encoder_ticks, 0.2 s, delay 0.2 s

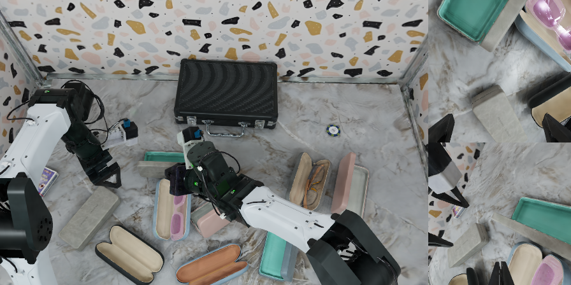R joints 45 113 74 5 -12 38, 359 111 135, 42 72 -55, 41 -70 -59, 0. L joints -1 119 102 -82 17 55, 365 259 118, -14 -29 -95, -78 -55 28, 91. Camera -12 -9 933, 50 2 -87, 3 -100 0
2563,3337,2893,2102,1914,2485,0,2038,3407,3214,1118,2236,2675,91

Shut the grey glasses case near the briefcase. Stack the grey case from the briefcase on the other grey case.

2563,3337,2893,2102,1914,2484,0,2079,3519,3255,1207,2597,3103,91
